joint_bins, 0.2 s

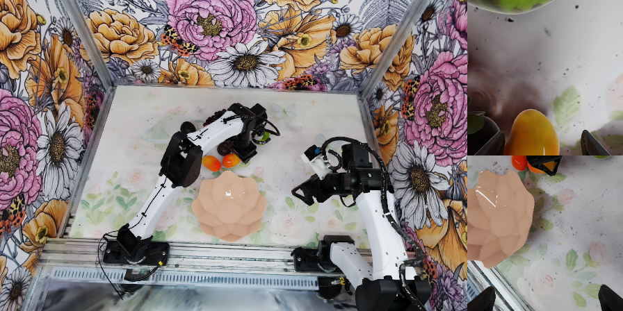R joints 0 52 51 -68 -32 -28, 182 -211 195, 30 54 -79, 62 -74 -27, 91. L joints -41 144 130 -74 0 5, 369 -16 42, 1 -1 -100, -73 -69 0, 68. Camera -193 10 982, 51 0 -86, 4 -100 2

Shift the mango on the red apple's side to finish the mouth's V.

128 128 128 128 128 128 248 128 128 124 133 128 128 182
